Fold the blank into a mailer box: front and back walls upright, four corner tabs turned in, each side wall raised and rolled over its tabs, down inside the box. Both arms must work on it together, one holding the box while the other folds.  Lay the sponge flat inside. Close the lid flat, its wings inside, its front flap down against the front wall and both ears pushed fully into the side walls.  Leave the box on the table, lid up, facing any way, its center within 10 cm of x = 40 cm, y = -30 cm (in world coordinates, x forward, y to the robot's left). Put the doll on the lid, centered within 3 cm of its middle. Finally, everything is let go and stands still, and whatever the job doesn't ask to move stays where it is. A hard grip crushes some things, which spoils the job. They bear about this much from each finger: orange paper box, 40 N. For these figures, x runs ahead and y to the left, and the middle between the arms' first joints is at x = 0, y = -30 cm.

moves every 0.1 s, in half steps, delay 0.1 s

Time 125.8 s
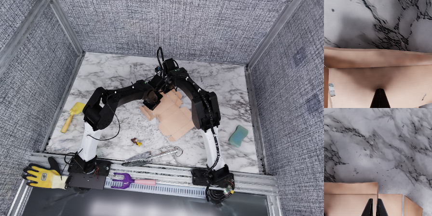C562 R500721400475592529577501564007 L489729378522596519564471571000

R499490502 L444594435470498533500
R499490502502500501495 L443594437470498533500
R499490502502500501495 L443594437470498533500
R499490502 L443594437470498533500
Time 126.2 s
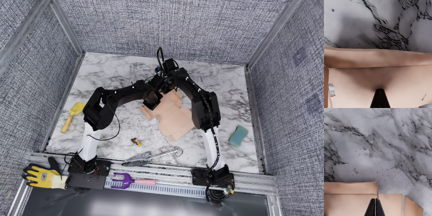C562 R500721400475592529577500563001 L489729378522596519564471571000

R500490500 L444594435472498534500
R500492500 L444594435470498533500
R498492499 L443594437470498533500
R498492499 L441594438472496534500
R498492499 L441594436470496533500
R500492500 L441594436470498533500
R500492500 L441594436470496533500
R500492500 L443594437470498533500
R498492499 L444594435470498533500
R500492500 L443594437470498533500
R500492500 L443594437470498533500
R500492500 L441594436470498533500
R498492499 L444594435470498533500
R500494500 L444594435470498533500
R500494500 L444594435470498533500
R500494500 L441594436470498533500
R498494499 L441594436470496533500
R498494499 L441594436470498533500
R500494500 L444594435470498533500
R500494500 L444594435470498533500
R500494500 L444594435470498533500
R498494499 L441594436470498533500
R498494499 L441594436470496533500
R499494502 L443594437470498533500
R499496502 L443594437470498533500
R499496502 L443594437470498533500
L443594437470498533500
L441596436470498533500
R500500500507500505500 L443594437470498533500
R501502496513500511500 L443594437470498533500
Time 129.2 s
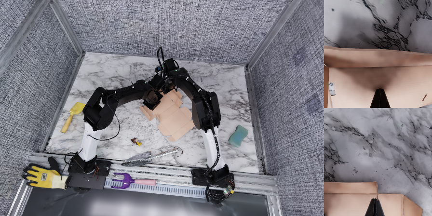C562 R500720400475592530577500563001 L489729378522596519564472571000

R502502494518500515500 L443596437472498534500
R500504496519498518500 L441596436472498534500
R496510499521498519500 L441598438470496533500
R495512502522498520500 L438598439470496533500
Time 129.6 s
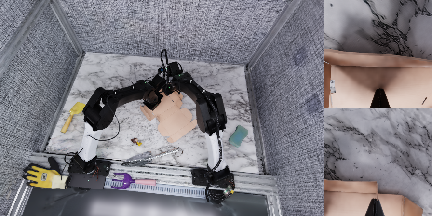C562 R503719398470588537578500563001 L490728377522596519565472571000

R494512504522498520500 L438598439472496534500
R494512504522498520500 L438598439472496534500
R494512504522498520500 L438598439472496534500
R494512504522498520500 L437598441472496534500
